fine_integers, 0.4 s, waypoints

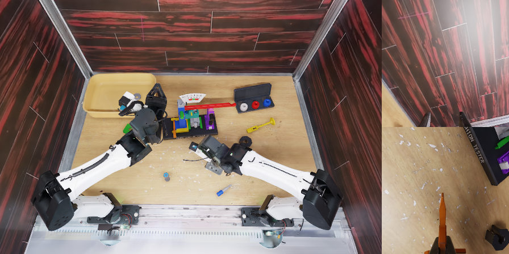R 206 -92 116, 42 14 -90, 84 -45 32, 6. L 362 117 356, 100 -1 3, -4 -27 96, 28. Camera -137 -15 981, 49 2 -87, 2 -100 -1
20643,-9192,11589,24928,15874,6649,566,36238,11656,35646,13779,10413,14189,2833

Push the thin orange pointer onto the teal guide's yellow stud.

22904,-8183,13618,27929,11251,10285,78,36355,11743,35643,13688,10523,14297,2882
